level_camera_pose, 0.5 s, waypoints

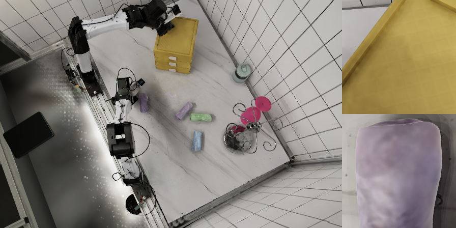R -228 1372 432, -8 91 40, 70 34 -63, 30. L 4 1155 708, 64 73 26, 38 0 -93, 0. Camera 1391, 0 97 23, 100 0 0
R443843358492591540570534437030 L501789427564573526538500407000

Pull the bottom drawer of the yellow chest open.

R442841358491591541569535437056 L500791426561575525538500407000
